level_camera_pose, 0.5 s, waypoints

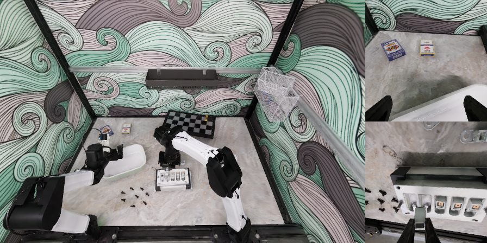R -68 740 387, -18 98 -11, 98 18 0, 14. L -374 741 515, -1 43 90, 100 -5 4, 91. Camera 854, 1 72 69, 100 -1 0
R483685347482598489598518500014 L406685379499543590600495504091

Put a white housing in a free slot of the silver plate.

R479685345476597491597524500000
